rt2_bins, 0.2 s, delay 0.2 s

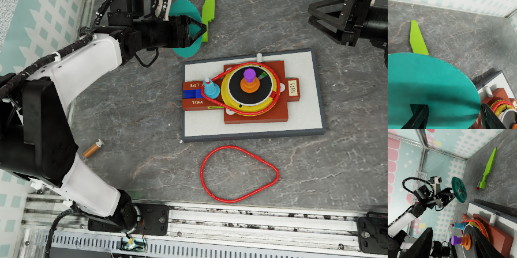R 414 -115 188, 35 93 -9, 23 -18 -96, 50. L 445 157 129, 52 -58 -63, -37 -82 44, 60. Camera -1 3 712, 31 21 -93, 7 -98 -20

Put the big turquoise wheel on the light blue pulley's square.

0 140 136 134 142 146 134 118 126 114 135 122 108 112 107
